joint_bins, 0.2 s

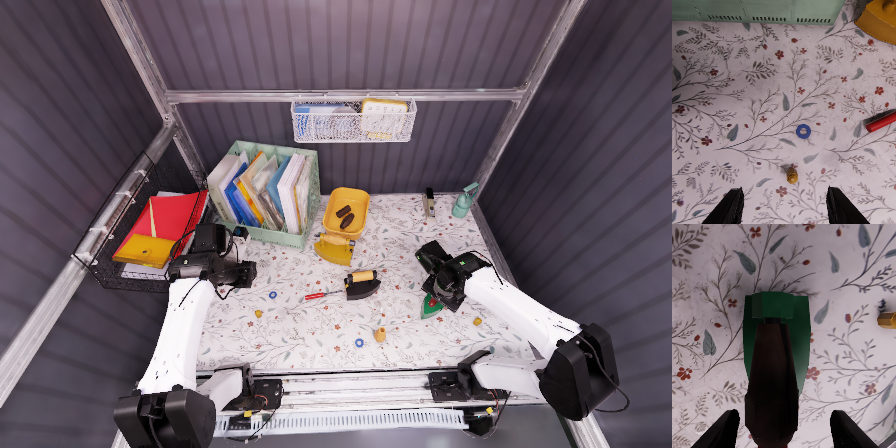R joints 25 71 53 -65 20 69, 219 -266 121, 23 -25 -94, -71 -70 2, 53. L joints 5 65 64 -61 7 16, 268 302 203, 46 -10 -88, -22 -98 0, 51. Camera -118 57 883, 63 -2 -78, -4 -100 0

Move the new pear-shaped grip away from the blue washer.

130 127 132 125 128 130 160 128 128 128 128 128 128 150
